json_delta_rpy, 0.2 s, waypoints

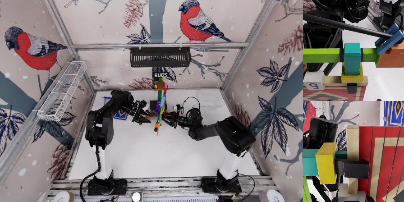R 340 -11 175, 30 96 -1, -1 -1 -100, 25. L 309 72 208, -29 -90 -34, -95 30 2, 37. Camera -126 65 876, 65 -1 -76, -2 -100 -1

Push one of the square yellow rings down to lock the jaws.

{"right": {"grip": 0.00}, "left": {"position": {"x": 5.2, "y": 5.4, "z": 1.9}, "rotation": {"roll": -0.1, "pitch": 0.1, "yaw": 1.1}, "grip": 0.42}}
